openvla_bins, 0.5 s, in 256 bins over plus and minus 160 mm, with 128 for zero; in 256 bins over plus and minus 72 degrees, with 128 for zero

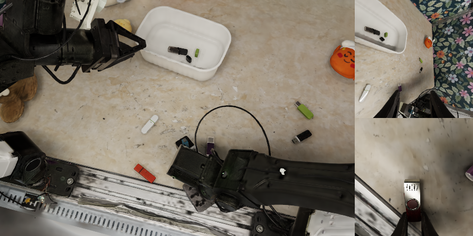R 58 161 714, -14 26 95, 84 -48 26, 17. L -84 -134 587, 80 -12 59, 57 -16 -80, 41. Camera 733, 0 -40 -92

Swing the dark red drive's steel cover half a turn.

124 71 108 126 111 109 0 128 128 128 128 128 128 116
